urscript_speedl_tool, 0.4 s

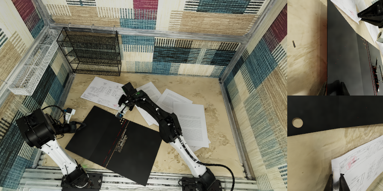R -126 944 565, -54 82 20, -76 -58 30, 8. L -345 942 423, 77 49 42, 62 -73 -28, 18. Camera 967, 2 82 57, 100 -3 0

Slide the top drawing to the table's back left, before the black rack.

speedl(in_tool([0.000, 0.000, 0.000, 0.00, 0.00, 0.00]), a=5) # right
rq_move(186) # right
speedl(in_tool([0.000, 0.000, 0.000, 0.00, 0.00, 0.00]), a=5) # left
rq_move(218) # left
